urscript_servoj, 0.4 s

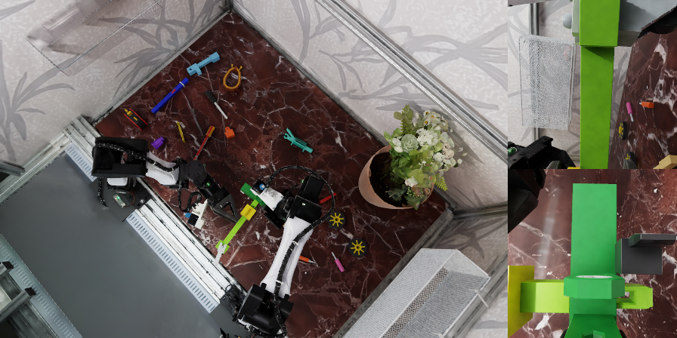R joints 21 105 86 -71 -32 -76, 288 -102 137, -18 50 -85, 98 15 -12, 24. L joints -45 105 29 76 49 83, 185 -60 146, -7 -100 -1, -13 2 -99, 37. Camera 179 -152 1166, 15 15 -98, 71 -70 0
servoj([0.3590, 1.8268, 1.5085, -1.2465, -0.5603, -1.3316]) # right
rq_move(190) # right
servoj([-0.7817, 1.8372, 0.5073, 1.3194, 0.8510, 1.4540]) # left
rq_move(154) # left

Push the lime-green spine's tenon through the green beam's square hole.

servoj([0.3579, 1.8326, 1.5145, -1.2440, -0.5671, -1.3311]) # right
rq_move(255) # right
servoj([-0.7567, 1.8081, 0.4784, 1.3175, 0.9014, 1.4546]) # left
rq_move(151) # left
